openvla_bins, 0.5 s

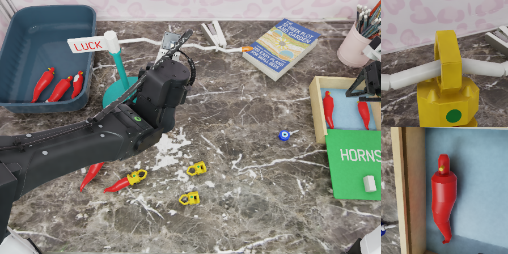R 406 -77 731, -40 30 87, 92 20 35, 38. L -58 -138 677, -1 -67 74, 98 16 15, 31. Camera 716, 0 -46 -89

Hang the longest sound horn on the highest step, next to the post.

128 128 128 128 128 128 109 103 121 118 158 130 138 0
